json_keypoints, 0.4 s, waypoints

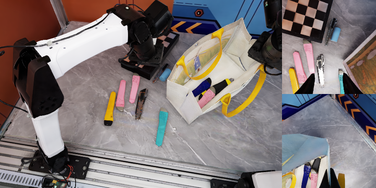R 331 -299 281, 53 -31 -79, -56 -83 -5, 4. L 349 44 191, 38 -15 -91, -12 -99 12, 49. Camera -120 3 687, 55 9 -83, 16 -99 0
{"right": {"points": [267.3, -261.9, 376.0, 338.1, -288.8, 282.1, 324.8, -308.6, 280.8]}, "left": {"points": [303.2, 62.4, 300.7, 345.0, 9.8, 195.5, 353.1, 78.0, 187.3]}}

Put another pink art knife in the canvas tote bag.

{"right": {"points": [267.4, -261.9, 376.0, 337.0, -290.4, 282.0, 325.9, -307.0, 280.9]}, "left": {"points": [323.0, 89.4, 228.4, 363.7, 51.7, 116.5, 362.3, 121.0, 114.1]}}
